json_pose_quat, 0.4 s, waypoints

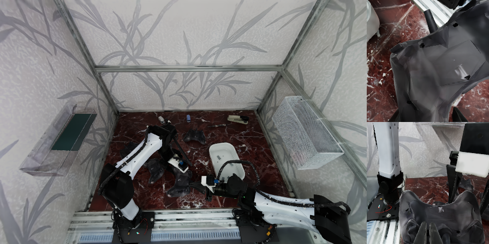R 111 18 207, 17 98 -8, 98 -17 2, 2. L 199 88 176, -35 -40 -85, -74 67 -2, 52. Camera -82 64 912, 62 -2 -79, -2 -100 0
{"right": {"position": [0.111, 0.018, 0.207], "rotation": [0.431, -0.558, -0.477, -0.525], "gripper": 0.002}, "left": {"position": [0.199, 0.088, 0.176], "rotation": [0.251, 0.385, -0.880, 0.120], "gripper": 0.052}}

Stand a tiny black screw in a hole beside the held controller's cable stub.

{"right": {"position": [0.114, 0.028, 0.211], "rotation": [0.431, -0.560, -0.473, -0.526], "gripper": 0.000}, "left": {"rotation": [0.251, 0.384, -0.880, 0.119], "gripper": 0.011}}
